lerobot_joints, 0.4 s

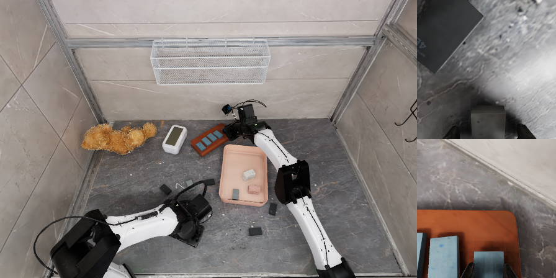R joints 20 165 156 -34 -14 -12, 647 -30 50, 59 47 -66, 61 -79 -1, 23. L joints -47 85 41 -39 -4 -23, 174 125 17, 13 -5 -99, -41 -91 0, 45. Camera -122 55 885, 65 0 -76, -1 -100 -1
{"right_j1.pos": 20.3, "right_j2.pos": 164.6, "right_j3.pos": 155.8, "right_j4.pos": -33.8, "right_j5.pos": -13.5, "right_j6.pos": -12.4, "right_grip.pos": 26, "left_j1.pos": -47.1, "left_j2.pos": 84.7, "left_j3.pos": 41.3, "left_j4.pos": -39.2, "left_j5.pos": -4.0, "left_j6.pos": -23.4, "left_grip.pos": 49}

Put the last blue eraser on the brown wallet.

{"right_j1.pos": 20.3, "right_j2.pos": 166.0, "right_j3.pos": 157.4, "right_j4.pos": -34.9, "right_j5.pos": -13.3, "right_j6.pos": -12.4, "right_grip.pos": 39, "left_j1.pos": -47.1, "left_j2.pos": 84.7, "left_j3.pos": 41.2, "left_j4.pos": -39.2, "left_j5.pos": -4.0, "left_j6.pos": -23.4, "left_grip.pos": 11}
